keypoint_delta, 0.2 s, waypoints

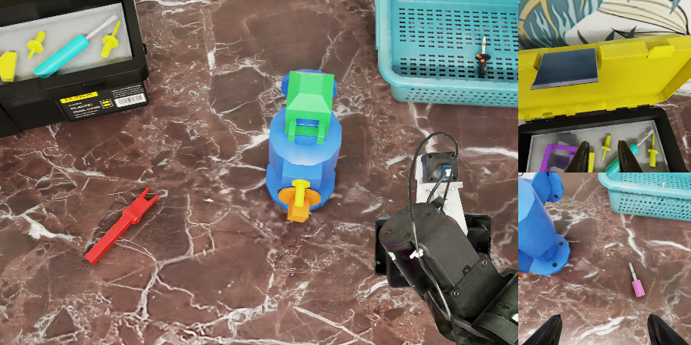R 177 702 247, 0 70 71, 100 -3 3, 75. L -332 553 538, -12 61 78, 99 2 13, 27. Camera 857, -1 91 41, 100 1 0

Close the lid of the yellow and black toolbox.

R534539497486492503495497509 L478472502484474519477476507
